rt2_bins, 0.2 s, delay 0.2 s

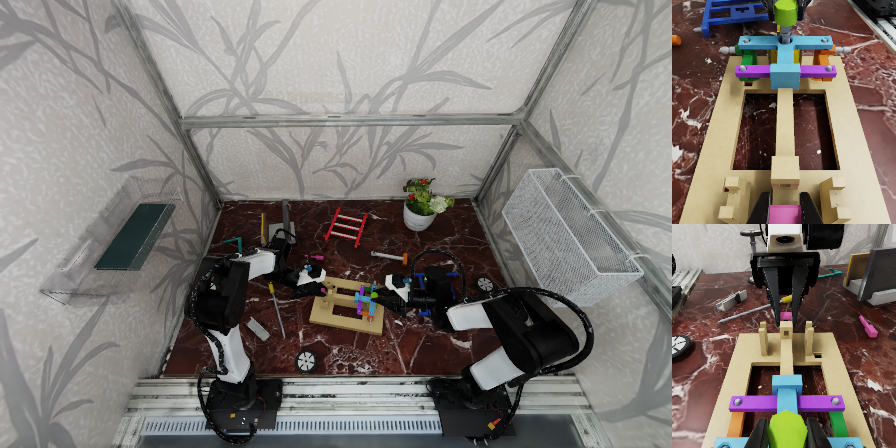R 243 -68 103, 18 95 -24, 98 -19 -1, 21. L 276 101 72, -16 -85 -50, -98 18 0, 16. Camera -119 46 888, 64 1 -77, 0 -100 -1

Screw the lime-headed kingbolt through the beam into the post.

0 128 128 126 128 128 128 227 128 128 128 128 128 128 231
